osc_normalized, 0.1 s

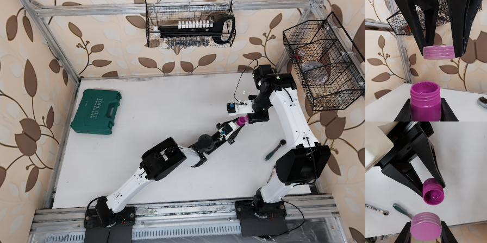R 312 -275 216, 11 7 -99, 99 -7 10, 34. L 329 -249 149, 49 -82 30, -81 -55 -19, 32. Camera -126 13 964, 50 -2 -86, -5 -100 -1

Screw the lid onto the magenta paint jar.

[0.010, 0.010, -0.004, 0.000, 0.000, 0.000, 1.00, 0.000, 0.000, 0.000, 0.000, 0.000, 0.000, 1.00]
